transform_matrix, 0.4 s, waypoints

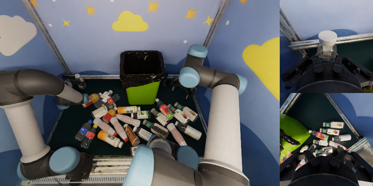R 337 -313 312, 2 0 -100, -67 -74 -1, 85. L 647 471 93, 80 -15 -58, -18 -98 1, 52. Camera -130 -64 880, 64 -1 -77, 0 -100 1
right matrix: 0.743 -0.669 0.016 0.337 -0.669 -0.744 -0.002 -0.313 0.013 -0.009 -1.000 0.312; gripper: 0.085
left matrix: 0.569 -0.177 0.803 0.647 -0.098 -0.984 -0.147 0.471 0.816 0.005 -0.578 0.093; gripper: 0.052

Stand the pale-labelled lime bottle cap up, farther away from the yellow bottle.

left matrix: 0.570 -0.175 0.803 0.648 -0.096 -0.985 -0.146 0.472 0.816 0.006 -0.578 0.077; gripper: 0.012
